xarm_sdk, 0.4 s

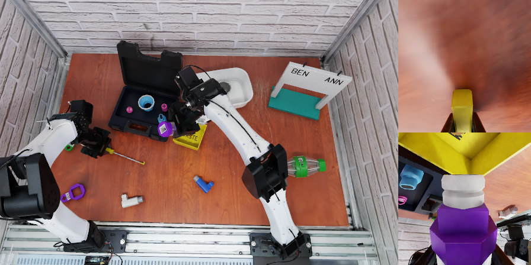R 357 56 143, -18 54 -82, -93 -37 -4, 46. L 315 314 18, -4 -16 -99, 94 -34 2, 15. Camera 67 -30 911, 34 0 -94, 2 -100 1
right.set_servo_cartesian([356.7, 55.6, 143.0, -177.0, 34.7, -66.7])
right.set_gripper_position(441)
left.set_servo_cartesian([315.3, 313.8, 18.4, 179.0, 9.4, 69.7])
left.set_gripper_position(146)

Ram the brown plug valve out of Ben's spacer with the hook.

right.set_gripper_position(7)
left.set_servo_cartesian([311.5, 313.2, 18.2, 179.9, 10.0, 70.0])
left.set_gripper_position(0)
